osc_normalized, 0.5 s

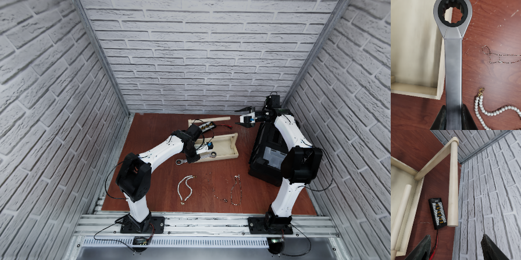R 475 -171 271, 32 86 -39, 65 10 76, 61. L 306 53 118, 13 -29 -95, -96 -27 -5, 17. Camera -119 65 891, 63 -1 -78, 0 -100 1

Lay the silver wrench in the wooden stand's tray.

[0.000, 0.000, 0.000, 0.000, 0.000, 0.000, -0.30, 0.295, -0.330, -0.117, 0.012, -0.042, -0.085, 1.00]
